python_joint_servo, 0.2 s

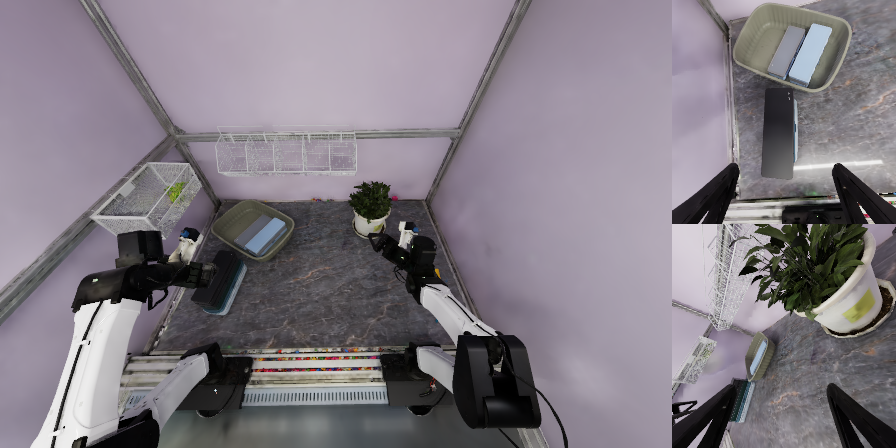R joints -1 70 30 21 -35 45, 361 -216 191, 79 55 -27, 14 -59 -80, 89. L joints 13 55 66 -67 5 21, 232 341 246, 56 3 -83, -14 -98 -13, 88. Camera -54 -63 794, 63 -1 -77, -2 -100 0
right.servo_j([-0.009, 1.218, 0.523, 0.364, -0.618, 0.790])
right.gripper.move(0.089)
left.servo_j([0.231, 0.958, 1.147, -1.171, 0.095, 0.375])
left.gripper.move(0.088)

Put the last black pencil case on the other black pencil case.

left.servo_j([0.222, 0.965, 1.160, -1.161, 0.069, 0.360])
left.gripper.move(0.089)
